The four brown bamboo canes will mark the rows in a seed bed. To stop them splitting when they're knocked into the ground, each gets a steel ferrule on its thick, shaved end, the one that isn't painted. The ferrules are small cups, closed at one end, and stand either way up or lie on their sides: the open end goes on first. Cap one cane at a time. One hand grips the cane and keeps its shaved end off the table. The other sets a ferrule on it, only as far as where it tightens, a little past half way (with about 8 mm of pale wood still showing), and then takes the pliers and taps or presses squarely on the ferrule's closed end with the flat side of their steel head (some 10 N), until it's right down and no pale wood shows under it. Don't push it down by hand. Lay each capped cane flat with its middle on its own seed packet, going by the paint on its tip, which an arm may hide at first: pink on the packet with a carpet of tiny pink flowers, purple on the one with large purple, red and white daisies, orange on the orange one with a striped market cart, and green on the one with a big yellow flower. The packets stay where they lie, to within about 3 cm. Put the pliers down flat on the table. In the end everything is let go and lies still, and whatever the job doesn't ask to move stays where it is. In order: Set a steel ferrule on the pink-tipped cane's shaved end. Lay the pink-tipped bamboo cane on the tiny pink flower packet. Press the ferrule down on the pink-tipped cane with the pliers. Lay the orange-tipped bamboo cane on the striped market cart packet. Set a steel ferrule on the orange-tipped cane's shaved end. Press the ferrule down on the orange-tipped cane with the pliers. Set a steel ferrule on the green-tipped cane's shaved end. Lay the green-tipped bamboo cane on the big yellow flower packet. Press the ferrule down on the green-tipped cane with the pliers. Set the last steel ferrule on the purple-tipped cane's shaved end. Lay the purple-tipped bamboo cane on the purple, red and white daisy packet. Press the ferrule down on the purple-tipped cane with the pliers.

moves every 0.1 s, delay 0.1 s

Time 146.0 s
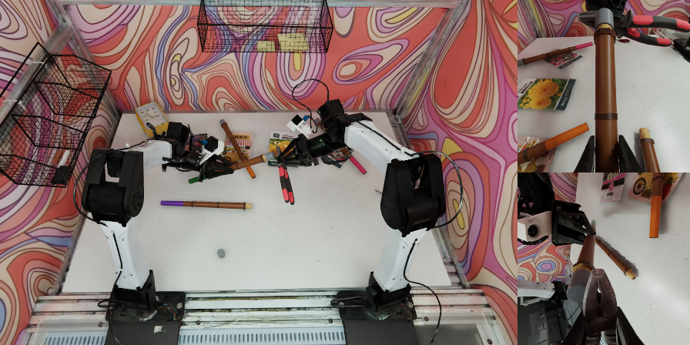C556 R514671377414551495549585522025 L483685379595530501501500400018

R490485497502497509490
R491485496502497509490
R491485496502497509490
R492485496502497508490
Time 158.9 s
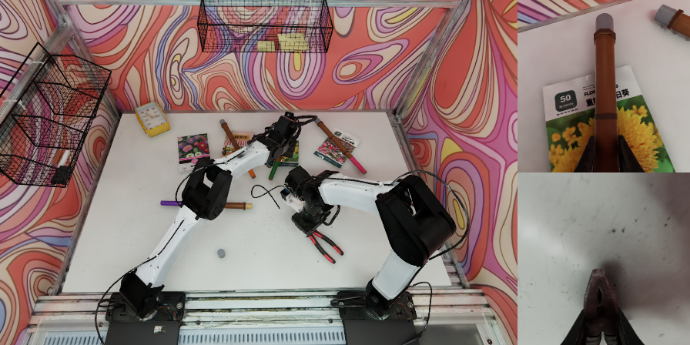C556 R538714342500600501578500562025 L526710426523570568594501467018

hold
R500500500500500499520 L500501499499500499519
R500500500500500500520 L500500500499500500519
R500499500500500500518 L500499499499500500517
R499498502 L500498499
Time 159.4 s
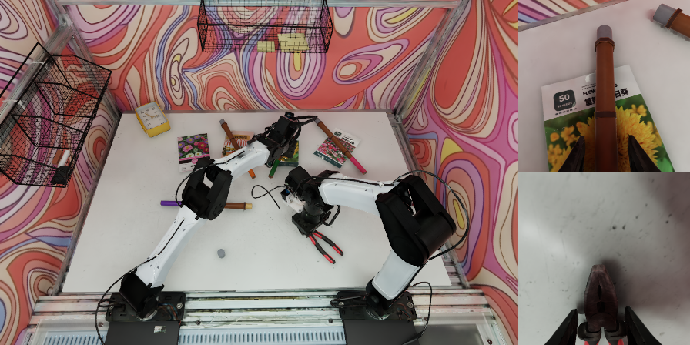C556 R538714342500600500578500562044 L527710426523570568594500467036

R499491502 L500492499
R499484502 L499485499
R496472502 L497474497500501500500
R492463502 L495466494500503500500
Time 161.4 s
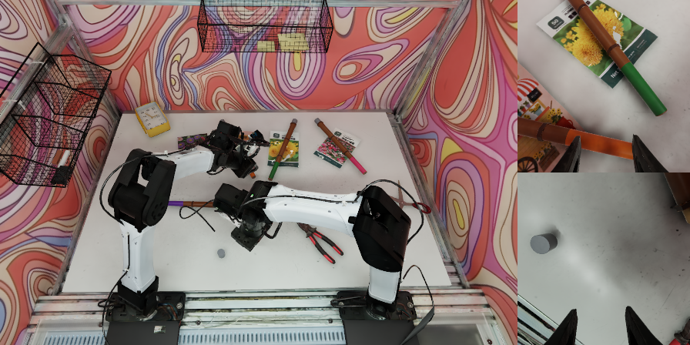C556 R490699327489599506562502579044 L495701395552576539558502419043

R452510495505497503500 L474490462501525500500
R454515496504497503500 L474491460500525500500
R462523499503499502500 L474493458499525500500
R469527501503500502500 L474493456498525500500
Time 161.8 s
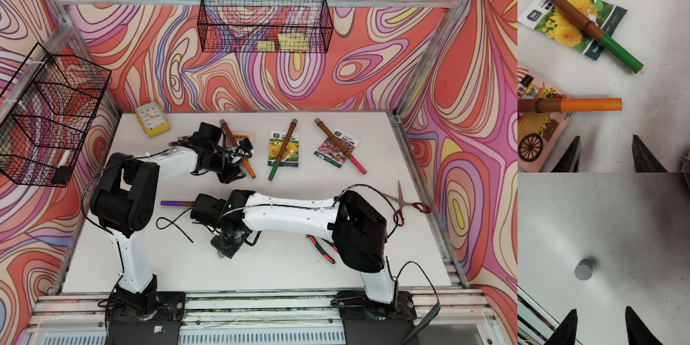C556 R477701323486599508558502582044 L485700386558576528540503408043

R479521503503501501500 L473494455498525500500
R484514505503501502500 L472495454497524500500
R486507505503501502500 L472495452497524499500
R487505506503501503500 L474495453497523499500
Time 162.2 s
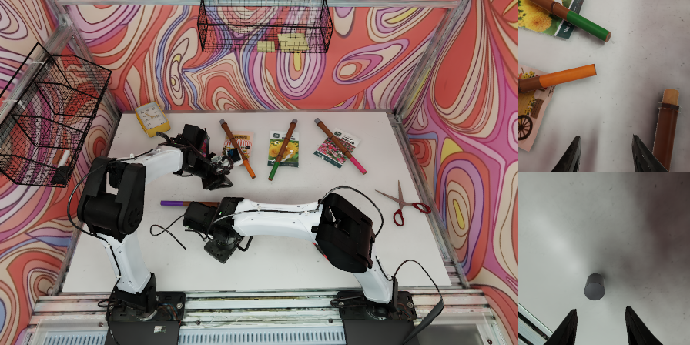C556 R475705322487599508558501582044 L476700377561578516521504402043

R488505505503501502500 L482495460497519498500
R490507505 L487498464497516498500
R492506503 L489501467496513498500
R495505502 L489502469496510498500
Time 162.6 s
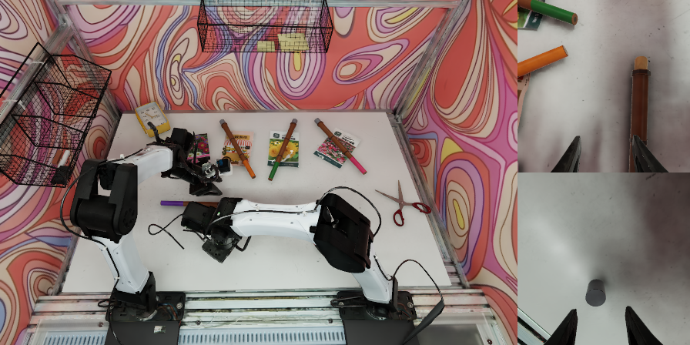C556 R473706323486598510558500581044 L470702370561579507505504400043

R497502501 L490500473496508497500
R498500501 L494500477496505497500
L496499480497504496500
L498500482496503496500
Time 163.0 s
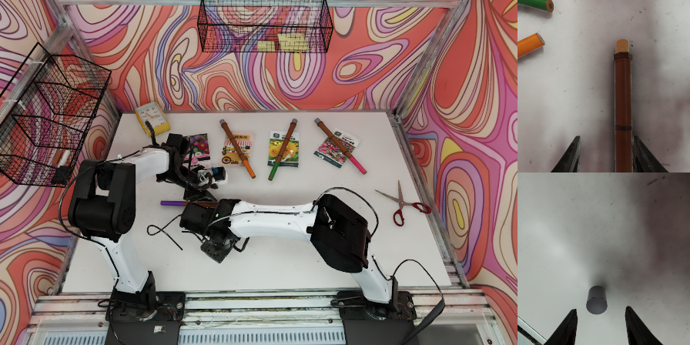C556 R472706324485598511559500581044 L467705366561579502500503400043

L498500484497502496500
L499500486497501496500
L499501486497501497500
L500498488497501497500
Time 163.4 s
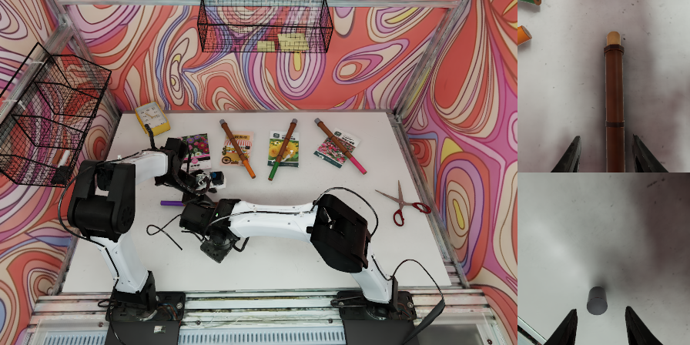C556 R472706324485598511559500581044 L466707364561579501499502400043

L501496490498500496500
L501496491497500497500
L501495490497500497500
L501494491497500497500
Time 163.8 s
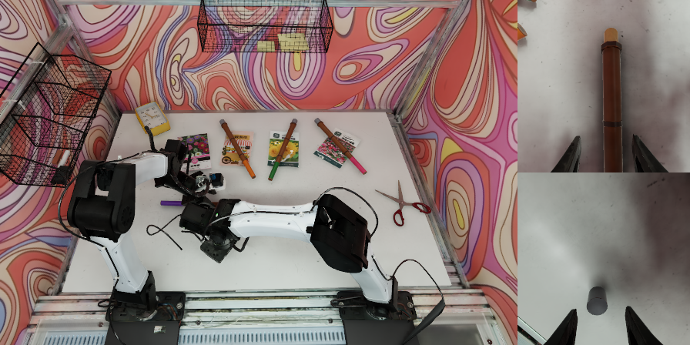C556 R472706324485598511559500581044 L465707364561579501498503400043

L501494491497500497500
L501494491497500497500
L501495492497500497500
L501497494
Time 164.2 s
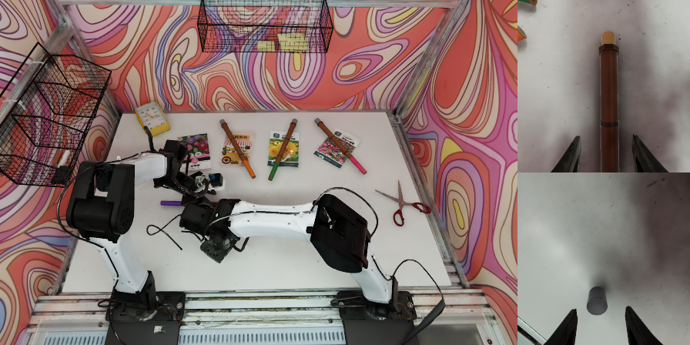C556 R472706324485598511559500581044 L466706362563578500498502400043

L500499496
L500500498
hold
hold
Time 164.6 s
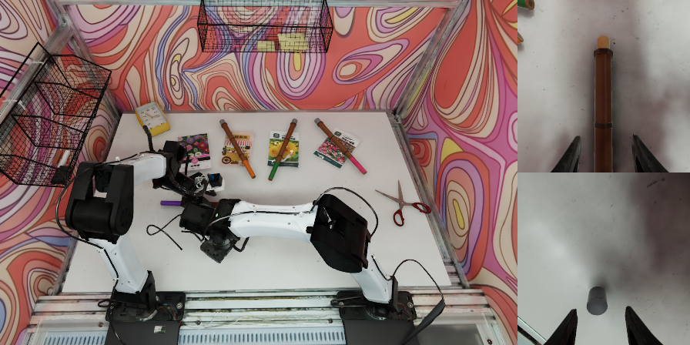C556 R472706324485598511559500581044 L466706361564577499498500400043

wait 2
R500505498 L500507502
R500508496 L500514503
R500509496499500500500 L499515503
R502512496 L499518504
R503513497 L500520503
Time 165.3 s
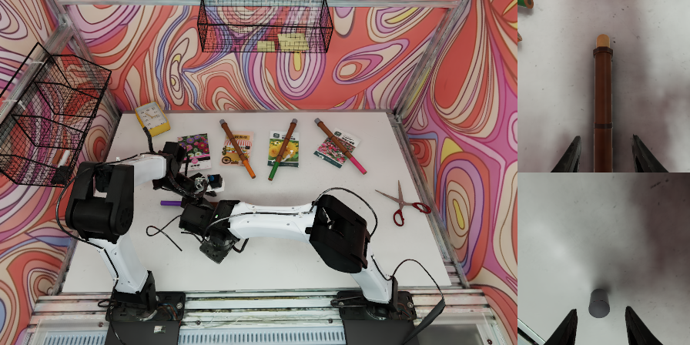C556 R471707323485598511558500581044 L466707362564577500498501400043

R503514496 L500521502
R503513497 L500520502
R502513497 L500515503
R502513497 L500512503
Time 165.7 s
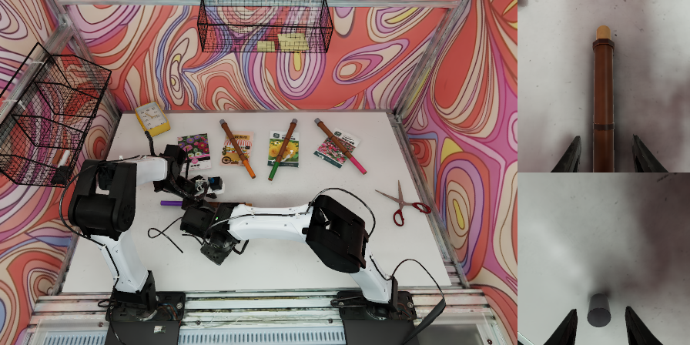C556 R471710323485598511558500581044 L466710362564577500498501400043

R502514497 L500510502
R503511497 L500510501
R503508497 L500510501
R503505496 L500509500
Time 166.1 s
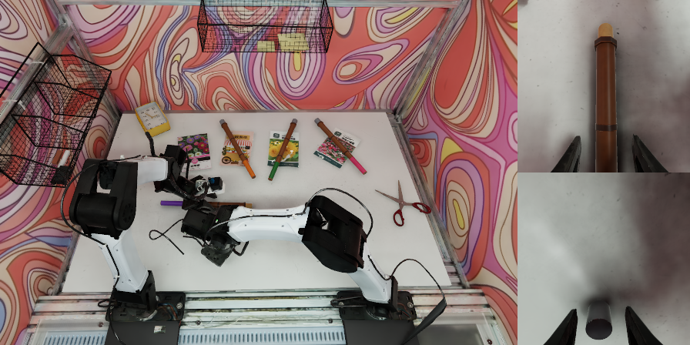C556 R471713323485598511558500581044 L466711362564577500498501400043

R503504496 L500505500
R504504496
R503503497
R501501498
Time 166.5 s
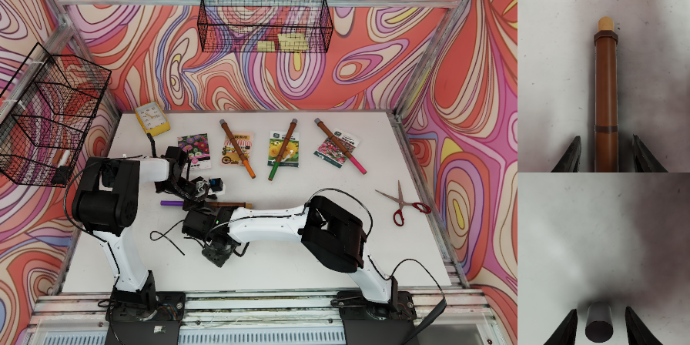C556 R472714323486598510559500581044 L466713362564577499498501400043

hold
hold
hold
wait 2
R500499500500500500460 L500501500501500501460
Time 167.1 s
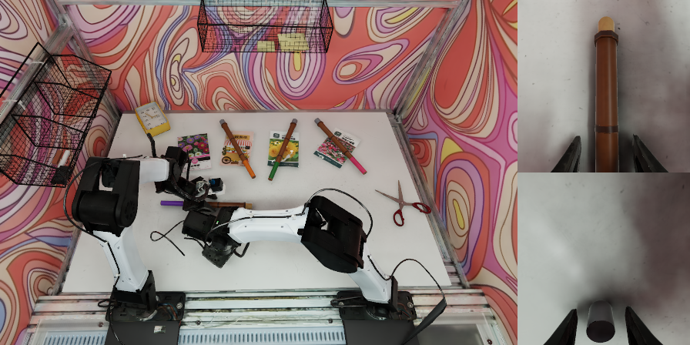C556 R472714322485598510559500581044 L466713362564577499498501400043

R500499500500499500460 L500500500501500501460
R500499500500499500477 L500500500501500501477
R500499500500500500480 L500500501501500501482
R500499501500500500480 L500500501501500501482
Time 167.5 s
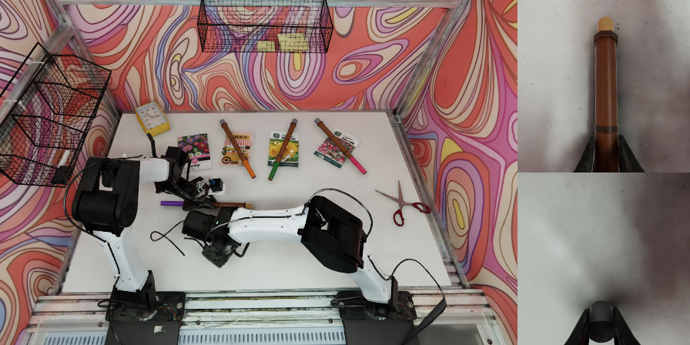C556 R472714322486598510559501581021 L466713362564577499498500400018

R500499501500500500480 L499500501501500501482
R500490501
R500480501
R501467501500500501490
R502455502500500503490
R509450506500503509490
R516447510500505514490
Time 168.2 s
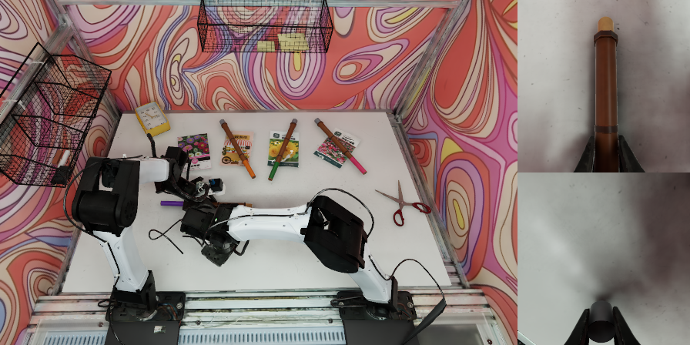C556 R473708322486599509559501581021 L466713362564577499498500400018

R525453515500508519490 L499490501
R527463520499509522490 L499481500
R526470522499510524490 L499467500
R521471522499510527490 L500454500
